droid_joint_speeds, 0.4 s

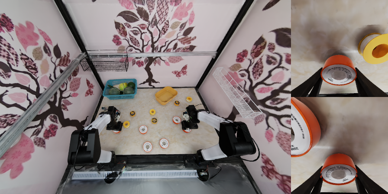R joints 3 90 47 -49 0 -1, 233 -292 20, -3 0 -100, 6 -100 0, 68. L joints 3 86 47 -50 1 8, 233 314 32, 2 0 -100, -9 -100 0, 68. Camera -57 63 797, 64 0 -77, -1 -100 -1

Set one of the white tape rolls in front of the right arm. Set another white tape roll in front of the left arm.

[-0.01, -0.01, -0.01, 0.01, 0.00, 0.01, 0.00, 0.01, 0.01, 0.01, -0.01, 0.01, 0.01, 0.00]
